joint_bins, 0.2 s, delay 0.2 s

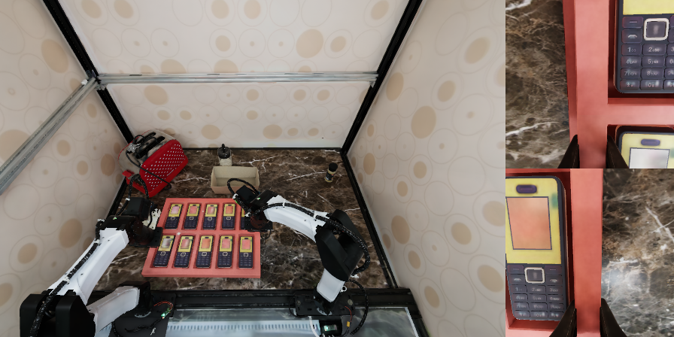R joints 46 98 69 -53 7 46, 249 -81 78, 18 2 -98, -2 -100 -2, 22. L joints -1 62 39 -54 -1 -1, 200 302 77, 23 1 -97, -2 -100 -2, 22. Camera -129 -55 885, 64 -1 -77, -1 -100 0

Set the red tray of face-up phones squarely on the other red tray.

131 130 130 128 129 130 26 134 127 127 129 130 134 24
